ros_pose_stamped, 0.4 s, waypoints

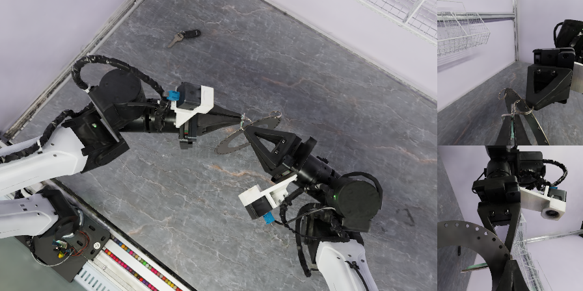R 338 59 251, -2 99 13, 12 -12 99, 2. L 343 103 245, 58 -81 -8, -81 -58 -7, 2. Camera 169 7 769, 22 16 -96, 58 -81 0
right_pose: {position: {x: 0.3380, y: 0.0588, z: 0.2506}, orientation: {x: -0.032, y: -0.660, z: -0.749, w: 0.049}}
right_gripper: {position: 0.0017}
left_pose: {position: {x: 0.3427, y: 0.1029, z: 0.2448}, orientation: {x: 0.641, y: -0.358, z: 0.614, w: 0.289}}
left_gripper: {position: 0.0023}

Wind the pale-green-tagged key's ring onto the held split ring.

right_pose: {position: {x: 0.3406, y: 0.0600, z: 0.3152}, orientation: {x: -0.040, y: -0.667, z: -0.741, w: 0.060}}
right_gripper: {position: 0.0000}
left_pose: {position: {x: 0.3417, y: 0.1067, z: 0.3080}, orientation: {x: 0.655, y: -0.352, z: 0.602, w: 0.290}}
left_gripper: {position: 0.0000}
